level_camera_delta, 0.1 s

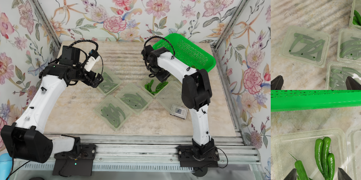R 160 789 560, 32 92 25, 61 0 -79, 58. L -193 655 468, 33 80 51, 83 1 -56, 89. Camera 885, 1 86 51, 100 -1 0

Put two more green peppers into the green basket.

R505507502498504495496 L500500500500500500501
